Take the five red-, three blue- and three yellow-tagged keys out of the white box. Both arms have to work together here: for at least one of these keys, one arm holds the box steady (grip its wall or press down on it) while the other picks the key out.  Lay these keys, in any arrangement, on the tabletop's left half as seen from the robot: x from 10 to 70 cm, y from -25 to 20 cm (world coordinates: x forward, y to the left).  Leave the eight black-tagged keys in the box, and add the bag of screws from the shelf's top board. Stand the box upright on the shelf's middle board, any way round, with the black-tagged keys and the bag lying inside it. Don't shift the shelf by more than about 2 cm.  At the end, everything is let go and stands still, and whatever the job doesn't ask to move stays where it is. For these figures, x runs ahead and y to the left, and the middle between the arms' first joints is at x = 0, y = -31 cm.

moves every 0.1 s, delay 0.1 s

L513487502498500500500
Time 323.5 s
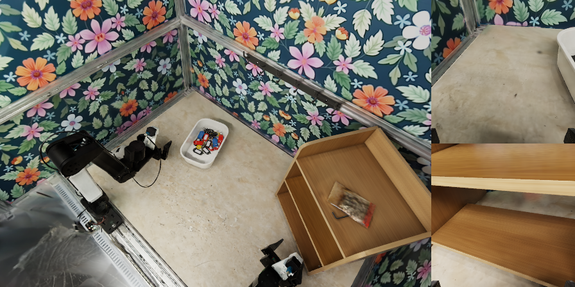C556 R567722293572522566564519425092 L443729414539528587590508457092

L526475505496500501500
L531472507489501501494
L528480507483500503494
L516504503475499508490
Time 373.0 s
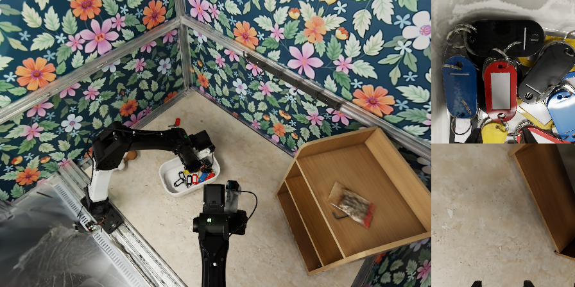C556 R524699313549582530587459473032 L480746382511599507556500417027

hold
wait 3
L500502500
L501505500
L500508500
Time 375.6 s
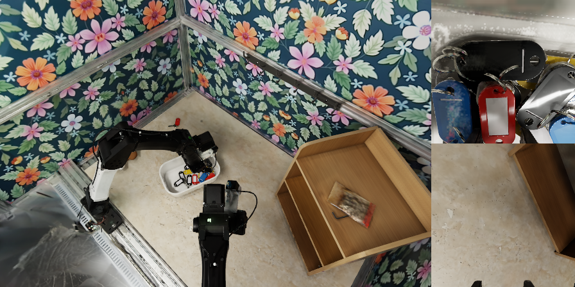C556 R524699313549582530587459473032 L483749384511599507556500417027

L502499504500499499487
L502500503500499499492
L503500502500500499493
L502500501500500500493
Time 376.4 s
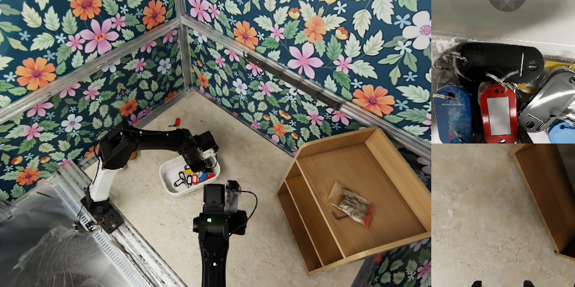C556 R524699313549582530587459473032 L484749384512599507556500417022

L494446493500500498490
L489429488502500496490
L476420470505500491490
L466417455509499486490
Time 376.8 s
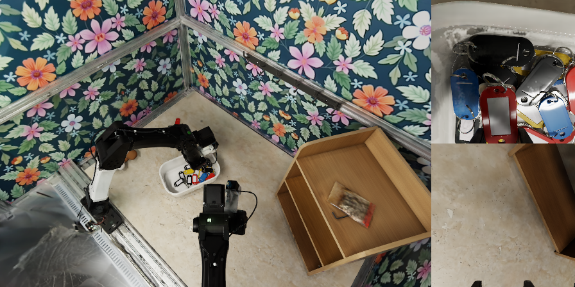C556 R524699313549582530587459473032 L483739383512599508556500417022

L471441460507500489490
L482468477505499494490
L494491497503497498490
L493503503502497502490
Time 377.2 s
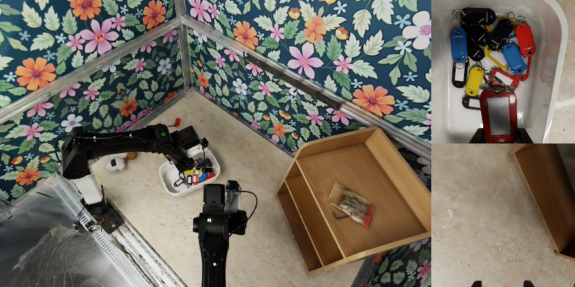C556 R524699313549582530587459473032 L477720371525596513554497416022

L494501502
L495500502
L495499502
L497498501
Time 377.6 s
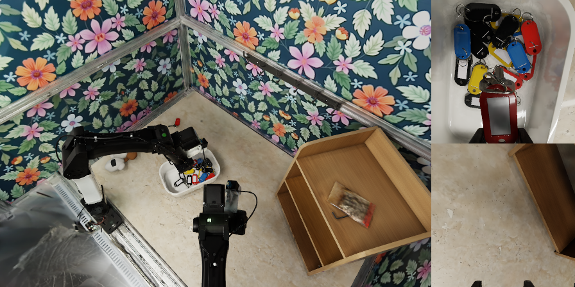C556 R524699313549582530587459473032 L476722372522596514555499417022

L499496501
L499496500
L500496500
L500496500
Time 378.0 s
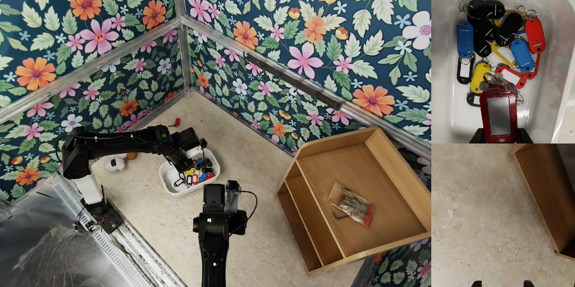C556 R524699313549582530587459473032 L475722372522597515556500417021

L500495500
L500496500
L500497500
hold
hold
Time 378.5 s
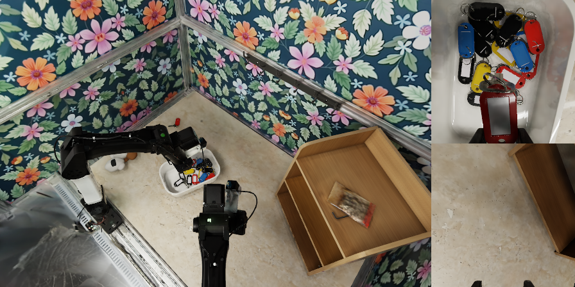C556 R524699313549582530587459473032 L475721372523596515556500417021

hold
L485501525498490500508
L470501550497481501500
L457501570496473502500
L454501572495471502500
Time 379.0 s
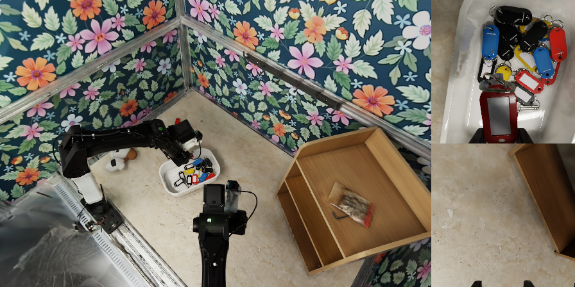C556 R524699313549582530587459473032 L470721383521596517566500425022

L458500568495473502500
L462501568494473502500
L461505568493473503500
L459506568492472503500
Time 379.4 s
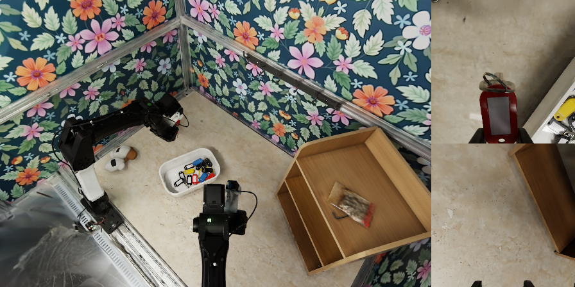C556 R524699313549582530587459473032 L454719409513597522587499450022

L463520560492475502500
L468534552492478502500
L483554533493487502500
L497565523495494501500
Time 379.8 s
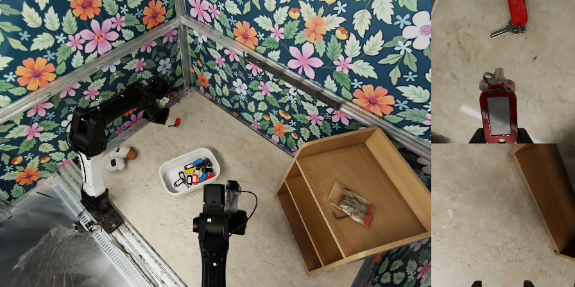C556 R524699313549582530587459473032 L441724430505598520597500476022

L508562523
L511557528
L512547530
L511538529
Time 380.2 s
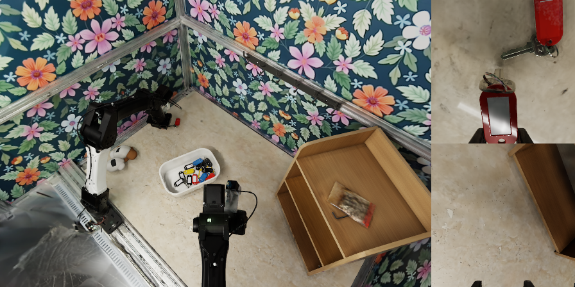C556 R524699313549582530587459473032 L441741436503598517598500480022

L507527518
L504519509
L504509505499501499514
L504505505499501499513
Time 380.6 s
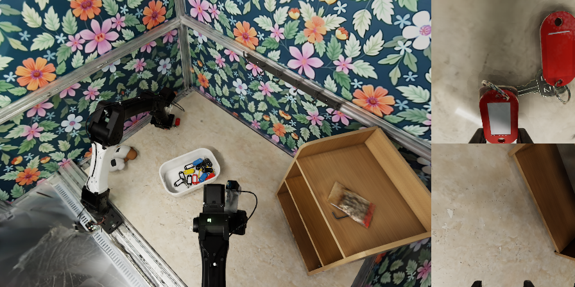C556 R524699313549582530587459473032 L443748441503598517598500481024

L503506505499501499508
L503506504
L501508501
L500508499
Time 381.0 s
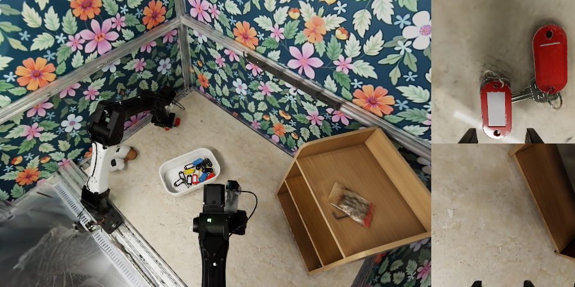C556 R524699313549582530587459473032 L443748442504598518598499480034

L500505499
hold
L500472500
L499446499
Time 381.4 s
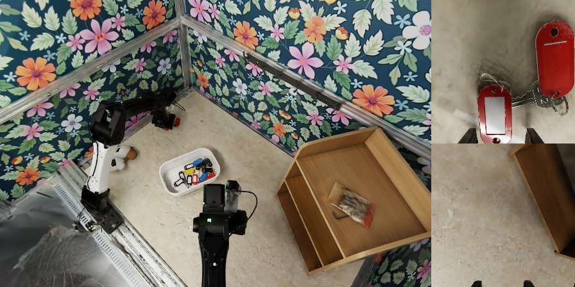C556 R524699313549582530587459473032 L444749442504598517598499480034

L499424497
L496413491
L508424468501493501500
L519439447502486502500
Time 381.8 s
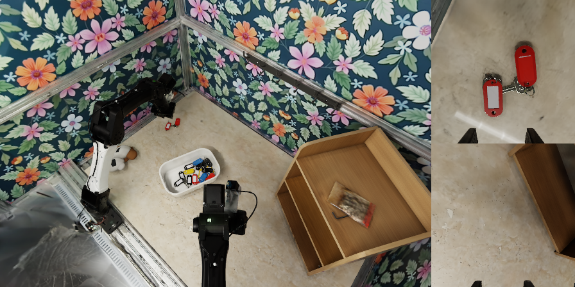C556 R524699313549582530587459473032 L446731446506598520598498480034

L533465427503477503508
L547484421506473503508
L547498424508467503510
L543501432511463503506
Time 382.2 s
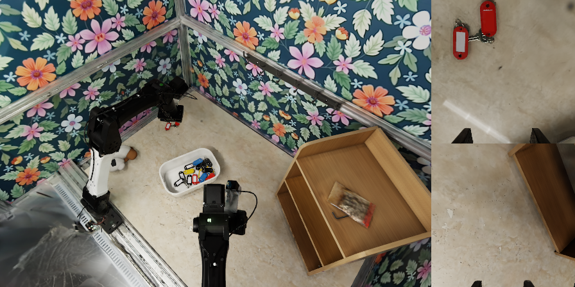C556 R524699313549582530587459473032 L460720425502597523600500494043

L539498438514460502507
L537499438515459503505
L537504439514459504507
L535509440514460505505
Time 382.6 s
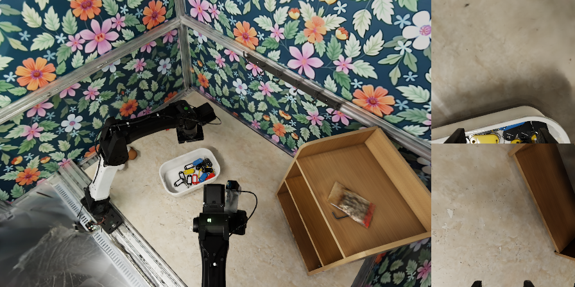C556 R524699313549582530587459473032 L479720403494595532597499523052

L517526455511467506500
L500539471509474507500
L485529488506482507500
L483515502506488506500
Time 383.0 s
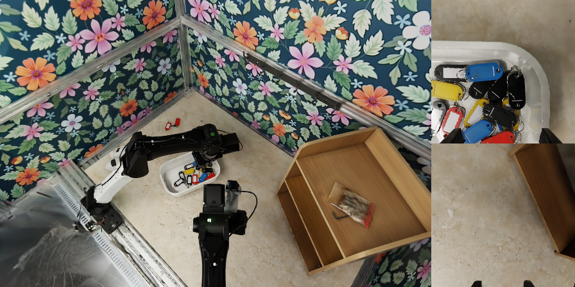C556 R524699313549582530587459473032 L491730387483592535589498547055

L488503503505493504500
L490500503505496504500
L490500503504497504500
L490500502504498504500
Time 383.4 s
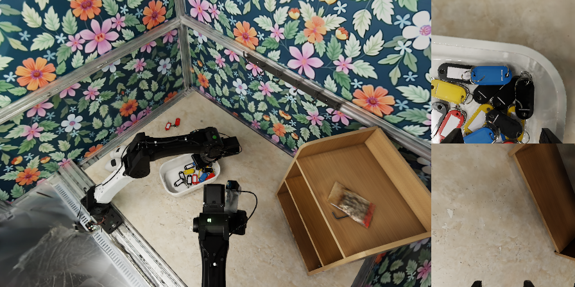C556 R524699313549582530587459473032 L489732387480591536585498553055

L491501501503499504500
L492500500502499504500
L496498500
L497498499
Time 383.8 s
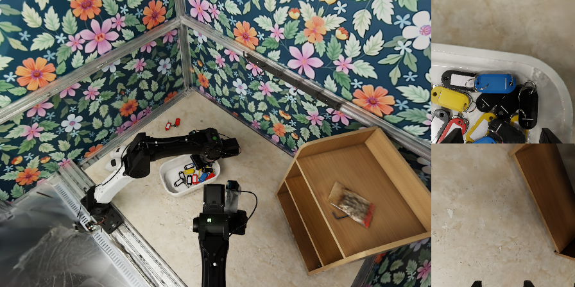C556 R524699313549582530587459473032 L488732388477590538584498554055

L499498498
L500499498
hold
hold
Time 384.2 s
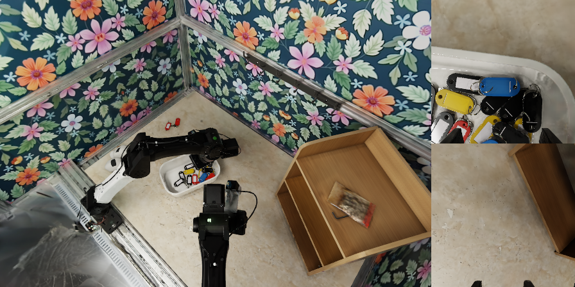C556 R524699313549582530587459473032 L486732388475589538584500555055

L502499500
hold
hold
hold
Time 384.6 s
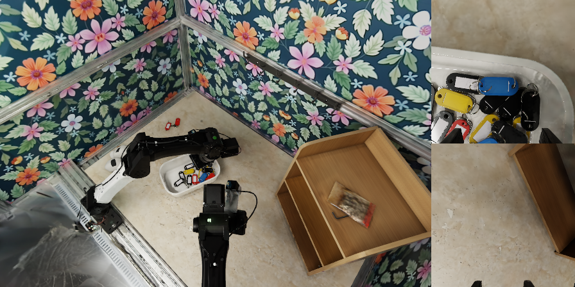C556 R524699313549582530587459473032 L487731388476589539584499555055

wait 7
L494511505
L490520508
L490522508499501499500
L496514513500501495500
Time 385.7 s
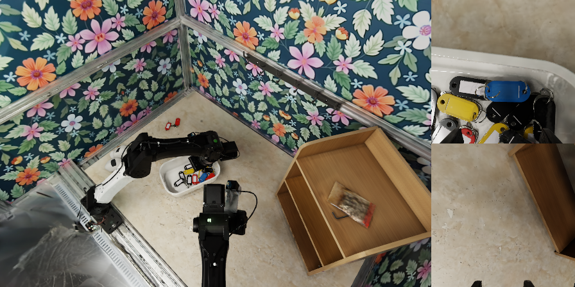C556 R524699313549582530587459473032 L483738388471588537584505554055

L503505515502501492500
L504501513502501492500
L504498510502501492500
L504496509502501493500
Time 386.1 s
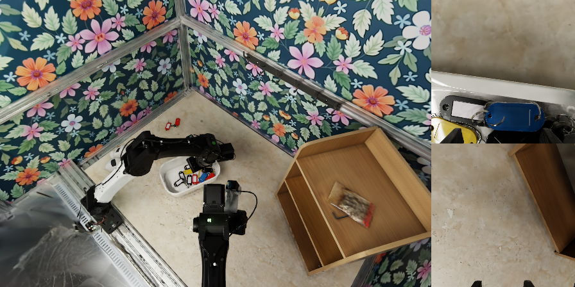C556 R524699313549582530587459473032 L481745391471588536584506554055

L504494509502501493500
L504491508502501494500
L503492507502500494500
L501493507502500495500
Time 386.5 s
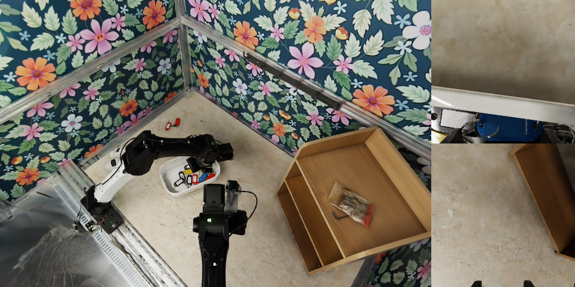C556 R524699313549582530587459473032 L481747392472589537584504554055

L500495508501500495500
L500493507501500495500
L501492507501500495500
L501492505501500496500
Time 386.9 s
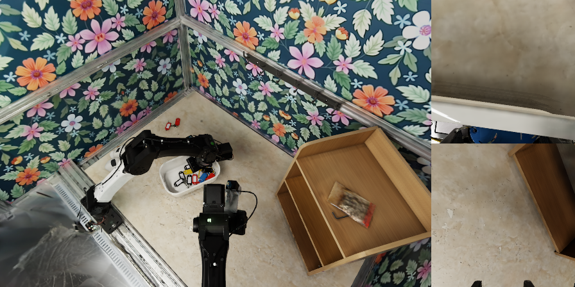C556 R524699313549582530587459473032 L481748393473589537584503554055

L501491504501501496500
L501491504501501496500
L501491504501500496500
L502492504501500497500
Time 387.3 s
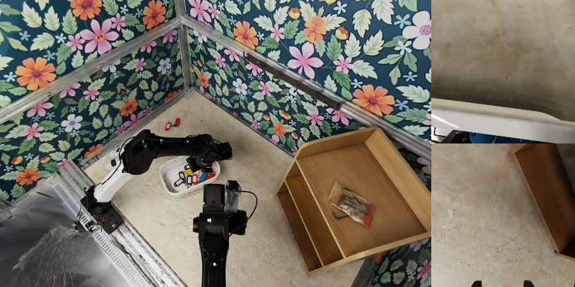C556 R524699313549582530587459473032 L481748393474589537584502554055

L503492502501500497500
L502494500
L501496500
L501499499
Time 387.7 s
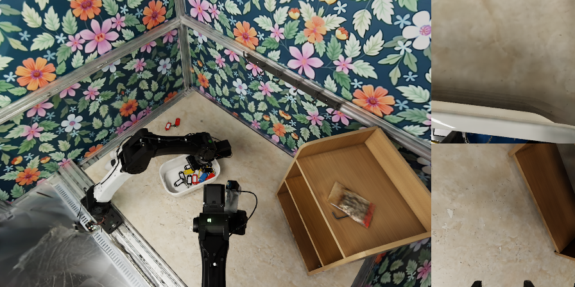C556 R524699313549582530587459473032 L482746394476589538584499554055

hold
L500502499
L500502499
L500502499
L500502499
L500502499
L500502499
L500502499
L500502499
L500502499
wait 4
L499505500
L499508500
L499508500
L499511500
L499513500
L499513500
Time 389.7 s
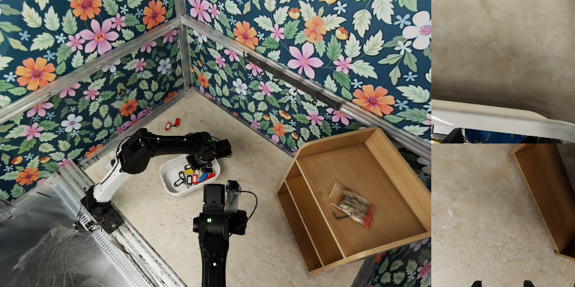C556 R524699313549582530587459473032 L482746394477590538584498554055

L498512499
L498511499
L498510499
L498509499
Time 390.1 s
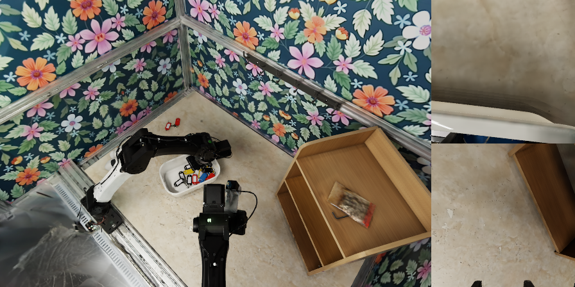C556 R524699313549582530587459473032 L482747394477590538584498554055

L498509499
L498508500
L499506500
L500504500
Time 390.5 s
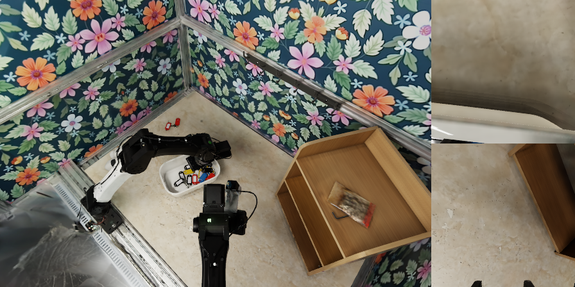C556 R524699313549582530587459473032 L482748394477589538584499554055

L500504500
L500504500
L500504500
L500504500
L500504500500500501495
L500504500500500501495
L500504500500500500495
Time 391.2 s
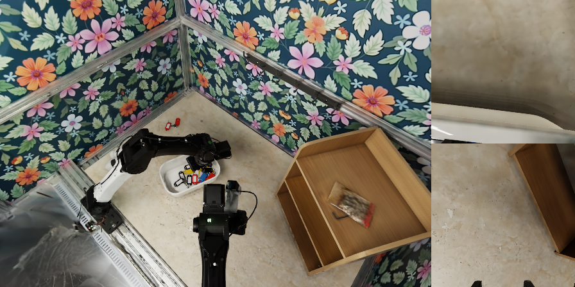C556 R524699313549582530587459473032 L481748394476589538584499554053

L501503501500500500495
L502503501500500500495
L502504500500500500495
L501504500500500500495
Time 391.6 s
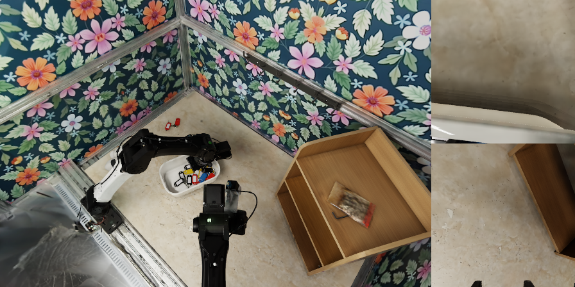C556 R524699313549582530587459473032 L481748394476589538584500554049

L501504500500500500495
L501504501500500500508
L501504501
L502489498
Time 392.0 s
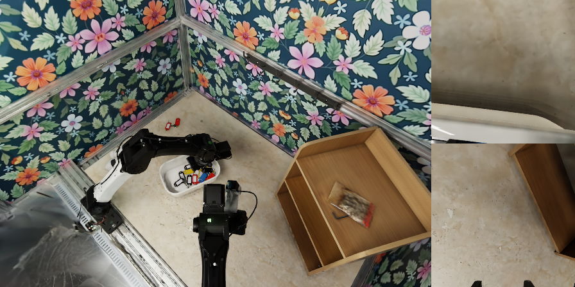C556 R524699313549582530587459473032 L481748394476589538584500554049

L504474495
L506454491
L507435487499500499500
L506422473496505498500
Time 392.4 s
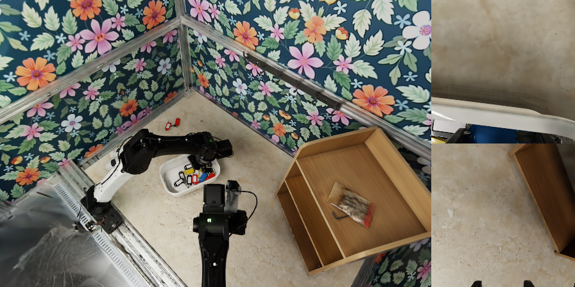C556 R524699313549582530587459473032 L483743394477589538584499554049

L500419460492510498500
L498438438486517497500
L501451422483523493500
L500463439486518493500
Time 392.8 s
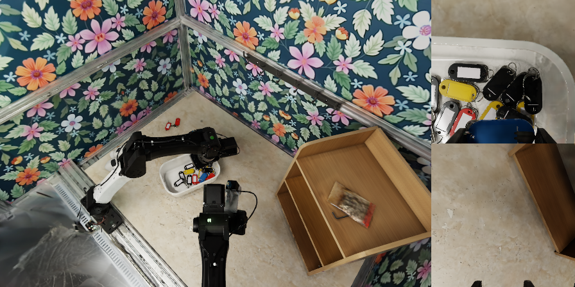C556 R524699313549582530587459473032 L488729382482593533589501545049

L500473464491511495500
L501479489496505495500
L497481501499501496500
L497481502500501496500
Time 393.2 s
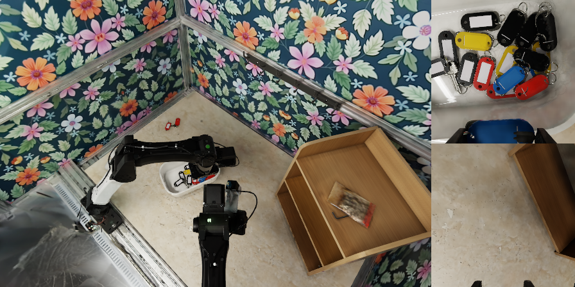C556 R524699313549582530587459473032 L489726369488596525594503533049

L497481502500501496500
L498481502500500496500
L498483501501500497500
L498489500
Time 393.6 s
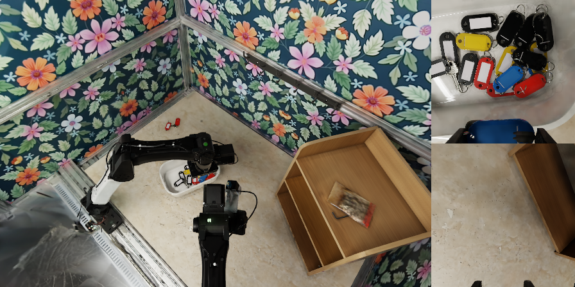C556 R524699313549582530587459473032 L488723369491596525594500533049

L499496500
hold
hold
hold
